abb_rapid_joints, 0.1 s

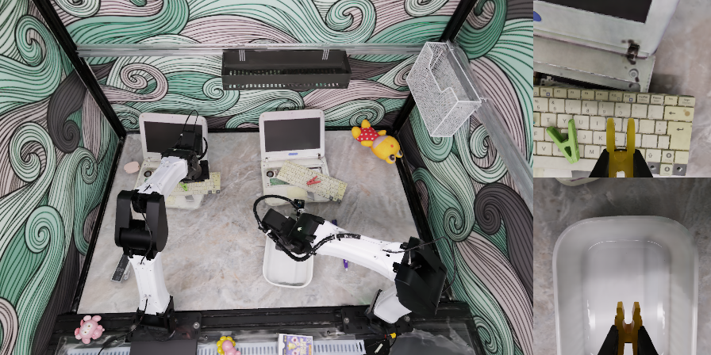R joints 57 93 66 -55 18 65, 217 -69 112, 36 -4 -93, -16 -99 -2, 14. L joints -9 118 91 -41 -5 -13, 475 247 80, 37 3 -93, 10 -100 0, 18. Camera -111 33 987, 53 -3 -84, -3 -100 1
T_ROB_R: MoveAbsJ [57.1,92.5,66.5,-54.6,18.4,65.0], vmax, fine, tool0;
T_ROB_R: g_MoveTo 14.5;
T_ROB_L: MoveAbsJ [-8.8,118.3,90.9,-41.4,-5.4,-13.4], vmax, fine, tool0;
T_ROB_L: g_MoveTo 18.0;

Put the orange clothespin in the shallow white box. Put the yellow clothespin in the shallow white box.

T_ROB_R: MoveAbsJ [64.4,92.4,62.5,-54.4,20.0,73.6], vmax, fine, tool0;
T_ROB_R: g_MoveTo 0.0;
T_ROB_L: g_MoveTo 0.0;
